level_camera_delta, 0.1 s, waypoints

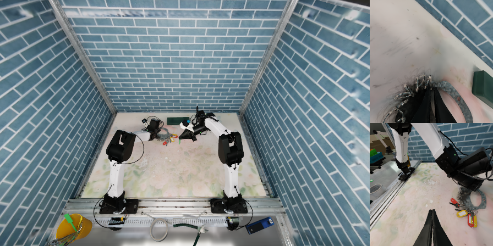R -19 708 477, -89 36 -27, -25 11 96, 2. L -246 872 668, -19 65 73, 77 -36 53, 8. Camera 894, 1 76 65, 100 -1 0

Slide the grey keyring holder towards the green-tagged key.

R500500500500501501499 L497498502501501501492
